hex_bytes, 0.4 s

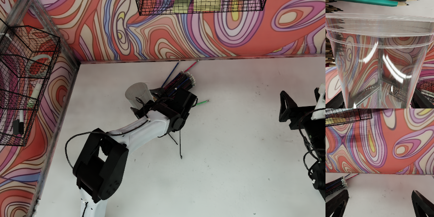R 295 593 362, -10 5 99, 99 13 9, 89. L -171 728 464, -69 29 66, -69 2 -73, 86. Camera 846, -12 86 50, 99 13 0

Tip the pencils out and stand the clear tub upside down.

800800800800800800000824A1C81C7CA7F58272A5
